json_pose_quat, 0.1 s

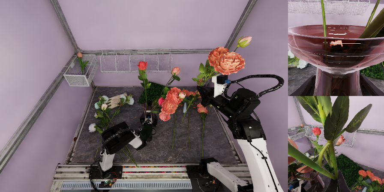R 287 -210 459, 87 48 -8, 48 -88 -6, 4. L 345 28 138, 100 -8 1, -8 -100 2, 74. Camera -121 60 878, 65 0 -76, 0 -100 -1
{"right": {"position": [0.287, -0.210, 0.459], "rotation": [0.188, -0.717, -0.163, -0.651], "gripper": 0.004}, "left": {"position": [0.345, 0.028, 0.138], "rotation": [0.035, 0.703, -0.020, 0.711], "gripper": 0.074}}

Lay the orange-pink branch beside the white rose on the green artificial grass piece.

{"right": {"position": [0.305, -0.229, 0.433], "rotation": [0.142, -0.762, -0.138, -0.616], "gripper": 0.000}, "left": {"gripper": 0.033}}
